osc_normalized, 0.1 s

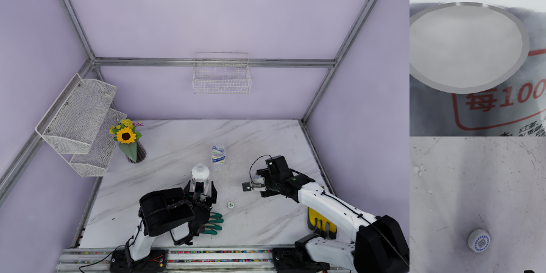R 281 -188 96, 49 19 -85, 84 15 52, 59. L 273 71 94, 99 -7 -9, -7 -100 0, 94. Camera -114 67 882, 64 -2 -77, -1 -100 1

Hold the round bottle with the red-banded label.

[-0.026, 0.085, -0.003, -0.050, 0.068, 0.086, -0.25, 0.000, 0.000, 0.000, 0.000, 0.000, 0.000, -0.11]
